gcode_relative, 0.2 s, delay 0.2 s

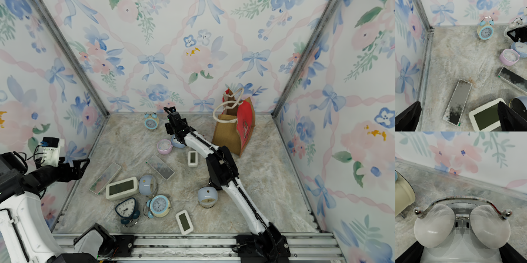R 598 85 70, 80 27 -54, 34 -94 3, 78. L 243 410 260, 80 -5 -59, -7 -100 0, 91. Camera -46 -48 796, 63 0 -78, 0 -100 0

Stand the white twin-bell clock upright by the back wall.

T1 G91 G1 X-0.6 Y0.1 Z-3.7 A0.0 B0.0 C0.0 S57.7
T2 G91 G1 X0.0 Y0.0 Z0.0 A0.0 B0.0 C0.0 S91.8
